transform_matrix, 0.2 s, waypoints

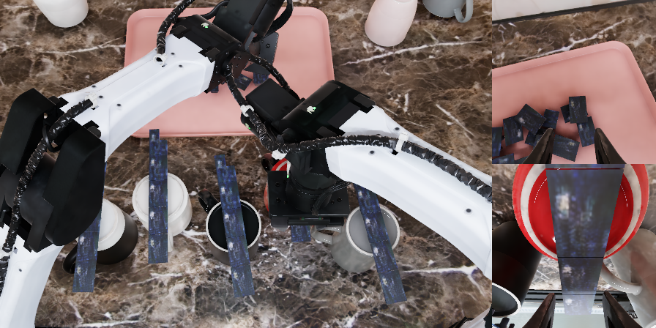R 195 -96 105, -17 0 -99, 3 -100 0, 47. L 503 -23 92, 63 -17 -76, -23 -97 2, 39. Camera 5 -9 787, 38 -1 -93, 1 -100 2
right matrix: 0.985 0.026 -0.170 0.195 0.026 -1.000 -0.003 -0.096 -0.170 -0.002 -0.985 0.105; gripper: 0.047
left matrix: 0.744 -0.231 0.627 0.503 -0.162 -0.973 -0.166 -0.023 0.648 0.022 -0.761 0.092; gripper: 0.039

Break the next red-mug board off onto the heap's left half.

right matrix: 0.985 0.025 -0.170 0.208 0.025 -1.000 -0.003 -0.096 -0.170 -0.002 -0.985 0.109; gripper: 0.048
left matrix: 0.832 -0.279 0.479 0.455 -0.173 -0.952 -0.254 0.035 0.526 0.129 -0.840 0.133; gripper: 0.050
